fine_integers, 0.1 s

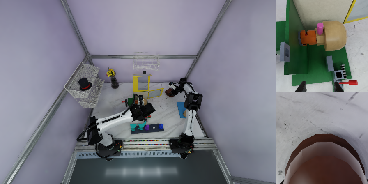R 539 -336 51, 33 43 -84, 77 -64 -2, 76. L 239 50 228, 71 -2 -70, -2 -100 0, 33. Camera -126 80 892, 62 -2 -78, -2 -100 1
53920,-33628,5132,-25255,-11711,-7346,7574,23931,5004,22797,28917,-355,12080,3278

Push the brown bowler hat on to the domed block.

53907,-33817,5722,-25228,-11753,-7575,3460,23932,5007,22806,28929,-358,12093,3418
